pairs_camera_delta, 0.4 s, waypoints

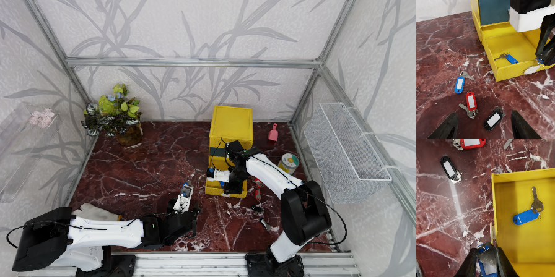R 80 213 854, -30 63 72, 18 -70 69, 25. L -75 248 796, 28 -29 91, 94 29 -20, 64. Camera 898, 1 -63 -78

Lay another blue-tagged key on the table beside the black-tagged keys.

R: position x=+33 y=+6 z=-38 rotation rx=+5.4 ry=+5.4 rz=+9.7 grip=-4 | L: position x=+0 y=+0 z=+0 rotation rx=+0.1 ry=-0.1 rz=-0.1 grip=+1
